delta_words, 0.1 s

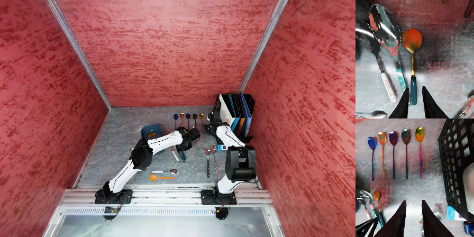R 214 776 527, -12 87 48, 99 14 -1, 29. L 44 854 427, -2 98 18, 95 -4 31, 23. Camera 901, 1 77 64, 100 -1 0

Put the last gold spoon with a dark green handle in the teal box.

R right 0 open 1 L left 2 down 30 near 2 tipnear 1 tipleft 2 close 1
